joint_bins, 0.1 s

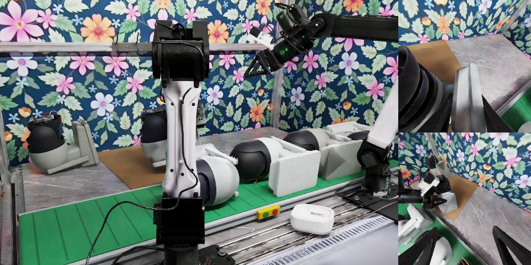R joints 20 74 80 -41 -14 -9, 350 -147 317, 67 47 -57, 58 -82 0, 95. L joints -29 97 62 2 7 -9, 415 42 154, 66 -51 -55, -50 -85 20, 40. Camera -436 544 411, 81 -51 -27, -53 -85 1

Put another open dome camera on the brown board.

128 128 128 128 128 128 255 128 131 123 137 128 128 0
